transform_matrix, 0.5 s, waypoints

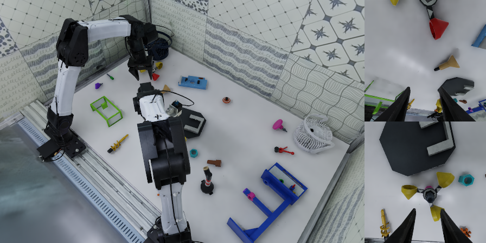R 245 -20 88, 25 0 -97, -1 -100 0, 43. L 411 259 99, -3 -16 -99, 65 -76 10, 54. Camera -112 -423 856, 46 40 -79, 66 -75 0
right matrix: 0.967 -0.008 0.254 0.245 -0.008 -1.000 -0.004 -0.020 0.254 0.002 -0.967 0.088; gripper: 0.043
left matrix: 0.762 0.646 -0.034 0.411 0.634 -0.756 -0.162 0.259 -0.131 0.102 -0.986 0.099; gripper: 0.054

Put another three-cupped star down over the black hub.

right gripper: 0.042
left matrix: 0.687 0.707 0.168 0.494 0.697 -0.706 0.124 0.308 0.206 0.032 -0.978 0.089
